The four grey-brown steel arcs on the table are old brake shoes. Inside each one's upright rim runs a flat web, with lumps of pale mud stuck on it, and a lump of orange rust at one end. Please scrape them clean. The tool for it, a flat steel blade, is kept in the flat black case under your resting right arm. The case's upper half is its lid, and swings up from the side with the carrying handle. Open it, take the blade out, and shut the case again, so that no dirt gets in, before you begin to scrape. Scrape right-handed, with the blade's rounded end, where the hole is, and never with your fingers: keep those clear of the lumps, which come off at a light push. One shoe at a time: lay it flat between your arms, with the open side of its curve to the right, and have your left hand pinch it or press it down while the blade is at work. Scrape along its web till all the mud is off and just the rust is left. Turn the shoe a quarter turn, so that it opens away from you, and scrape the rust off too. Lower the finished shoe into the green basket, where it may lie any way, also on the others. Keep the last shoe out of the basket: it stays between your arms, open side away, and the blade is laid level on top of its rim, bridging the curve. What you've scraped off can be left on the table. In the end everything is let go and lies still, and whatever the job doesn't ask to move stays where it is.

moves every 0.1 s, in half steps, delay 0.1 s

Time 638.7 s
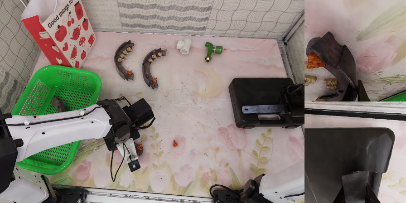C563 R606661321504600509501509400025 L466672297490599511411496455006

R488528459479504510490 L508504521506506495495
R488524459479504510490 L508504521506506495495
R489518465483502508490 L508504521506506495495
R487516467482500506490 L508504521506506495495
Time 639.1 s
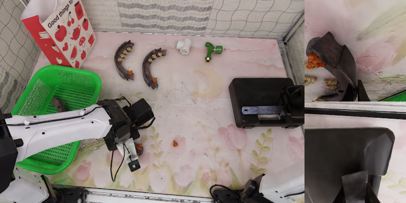C563 R606662320503600507500507400025 L466672297490599511411496455006

R489516467484500505490 L508504521506506495495
R487496463483500508490 L508504521506506495495
R486478459481500508490 L508504521506506495495
R489480465482500506490 L508504521506506495495
R497478490494500503490 L508504519506506495495
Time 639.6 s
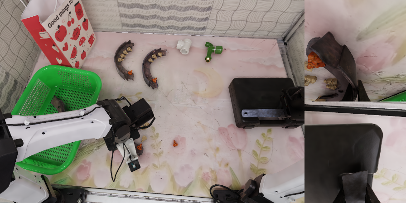C563 R605663315500600499499499400025 L466672297490599511411496455006

R505478514506498497490 L508504521506506495495
R508480521510498495490 L508504521506506495495
R508490521510498495490 L508504519506506495495
R508496521510498495490 L508504521506506495495
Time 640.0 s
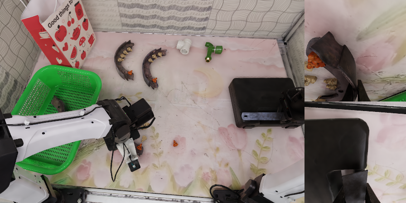C563 R604662313498600495499495400025 L466672297491599511411496455006

R508500523510498497490 L508504521506506495495
R508504521510498497490 L508504521508506495495
R506508520510498497490 L508504521506506495495
R504510518510498497490 L508504521506506495495
R506504518510498497490 L508504521508506495495
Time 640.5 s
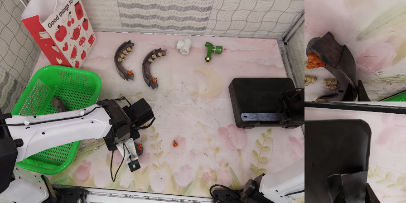C563 R604664313498600495499495400025 L466672297491599511411496455006

R506500520510500497490 L508504521506506495495
R506498520510498497490 L508504521506506495495
R506498522510498497490 L508504521506506495495
R506498522510498497490 L508504521506506495495
R506498522510498497490 L508504521506506495495
R506498520510500497490 L508504521506506495495
R506496518510500497490 L508504521506506495495
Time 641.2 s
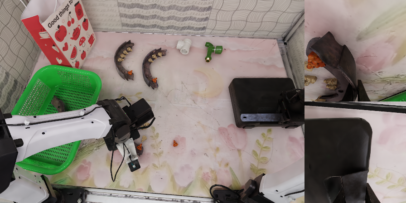C563 R604665313498600495500495400025 L466672297491599511411496455006

R505498514508500497490 L508504521506506495495
R505496514508502497490 L508504521506506495495
R505496512506502497490 L508504521506506495495
R505496510506502497490 L508504519506506495495
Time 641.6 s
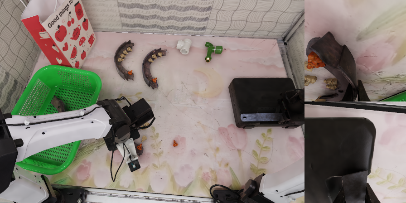C563 R604665314498600496501496400025 L466672297491599511411496455006

R505496510506502497490 L508504521506506495495
R505494510506502497490 L508504521508506495495
R505492510504502498490 L508504521506506495495
R505492510504502496490 L508504521506506495495
R505492510504502496490 L508504521506506495495
R505492510506502495514 L508504521508506495495
R507492507504504496508 L508504521506506495495
R507492507504504496507 L508504521506506495495
R497492494 L508504521506506495495
R495492490 L508504519506506495495
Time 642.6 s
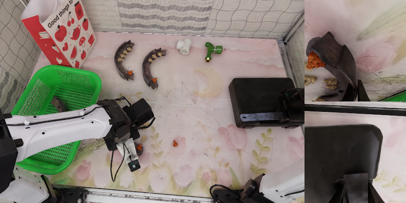C563 R605665316500600500498500400034 L466672297491599511411496455006

R495492490 L508504521506506495495
R497492492 L508504521506506495495
R497494494 L508504521506506495495
R497496492 L508504521506506495495
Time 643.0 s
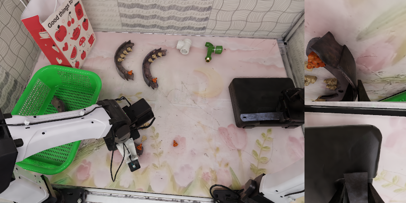C563 R606665316501600501498501400034 L466672297491599511411496455006

R495498492 L508504521508506495495
R495498492 L508504521508506495495
R489498493 L508504521506506495495
R484498496 L508504521506506495495
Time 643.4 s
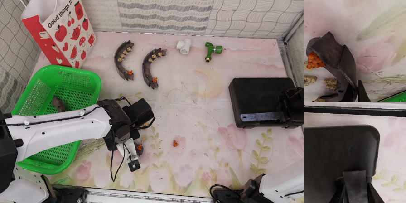C563 R605664316501600500498500400034 L466672297491599511411496455006

R482498498 L508504521506506495495
R486500497 L508504521506506495495
R491504495 L508504519506506495495
R493506495 L508504521506506495495
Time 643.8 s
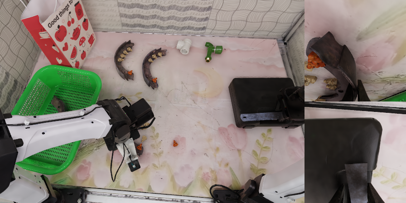C563 R604663316501600500500500400034 L466672297491599511411496455006

R495508494 L508504521506506495495
R495508494 L508504521506506497495
R495508494 L508504521508506497495
R495506494 L508504521506506495495
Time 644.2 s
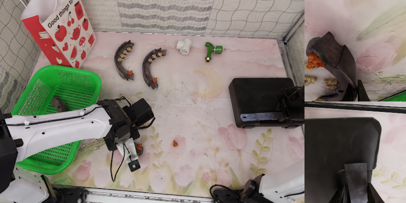C563 R604663316501600500500500400034 L466672297491599511411496455006

R495506494 L508504521506506495495
R496506496 L508504521506506495495
R498504498 L508504521506506495495
L508504521506506495495
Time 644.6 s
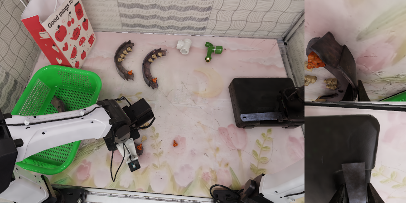C563 R603663316500600499499499400034 L466672297491599511411496455006

L508504521506506495495
L508504521506506495495
R498504500500490502500 L508504519506506497495
R496506498500480502500 L508504521506506495495
R496506498500484502500 L508504521506506495495
R498504500502490500500 L508504521506506497495
R500500504502494500500 L508504521506506495495
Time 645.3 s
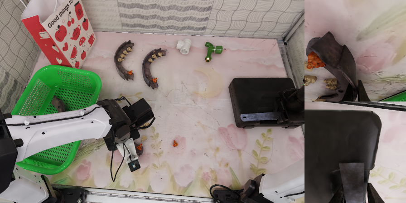C563 R603664315500600498503498400033 L466672297491599511411496455006

R501500506 L508504521506506495495
R501498506 L508504521506506495495
R501498506 L508504521506506495495
R501498506 L508504521506506497495
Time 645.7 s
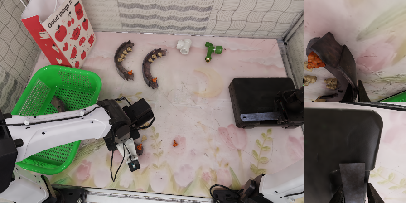C563 R602664315500600498505498400033 L466672297491599511411496455006

R503498506502498500493 L508504519506506497495
R503498506502500500493 L508504521506506495495
R502498504 L508504521506506495495
L508504521506506495495
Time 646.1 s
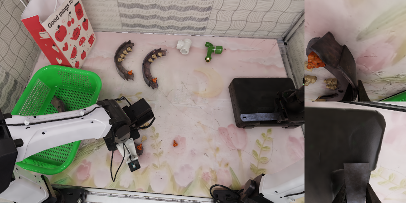C563 R602664315500600498506498400027 L466672297491599511411496455006

L508504519506506495495
L508504521506506495495
L508504521506506497495
L508504521506506495495
L508504521506506495495
L508504521506506495495
L508504521506506495495
R500498502502500500473 L508504521506506495495
R498500502502500500473 L508504519506506495495
R498500502502500500474 L508504521508506495495
